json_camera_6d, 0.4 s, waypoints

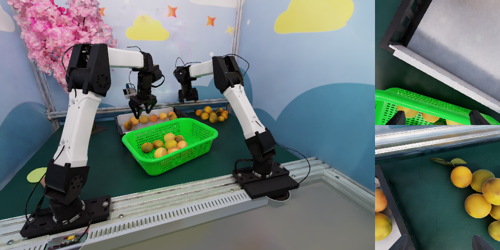R 11 -144 1044, 11 42 90, 99 -12 -7, 62. L -209 -52 792, -21 79 57, 52 -40 75, 66. Camera 432, 0 -91 -40
{"right": {"position": [0.011, -0.144, 1.044], "rotation": [-0.075, -0.902, 0.426, 0.991, -0.116, -0.070], "gripper": 0.062}, "left": {"position": [-0.209, -0.052, 0.792], "rotation": [-0.828, -0.453, 0.329, 0.520, -0.405, 0.752], "gripper": 0.066}}

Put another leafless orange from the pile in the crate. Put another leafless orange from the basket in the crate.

{"right": {"position": [0.108, -0.141, 1.067], "rotation": [-0.105, -0.867, 0.488, 0.959, -0.218, -0.182], "gripper": 0.062}, "left": {"position": [-0.122, 0.029, 0.684], "rotation": [-0.921, -0.165, 0.353, 0.389, -0.366, 0.845], "gripper": 0.066}}
